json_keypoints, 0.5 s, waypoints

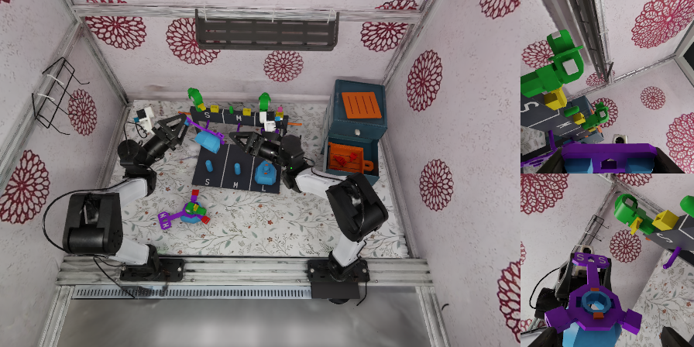R 360 30 268, 40 91 8, 49 -15 -86, 77. L 396 195 298, 71 -68 20, -37 -10 92, 64. Camera -150 -33 972, 48 -1 -88, 0 -100 2
{"right": {"points": [312.0, -79.5, 259.3, 336.1, 37.2, 310.1, 384.1, 23.0, 226.5]}, "left": {"points": [311.7, 276.2, 273.6, 380.9, 190.5, 336.8, 411.7, 199.2, 259.6]}}

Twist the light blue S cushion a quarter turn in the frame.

{"right": {"points": [299.6, -65.3, 234.1, 302.8, 46.0, 304.2, 340.2, 56.1, 203.7]}, "left": {"points": [313.1, 279.0, 270.7, 392.3, 197.2, 314.0, 407.1, 201.6, 274.7]}}
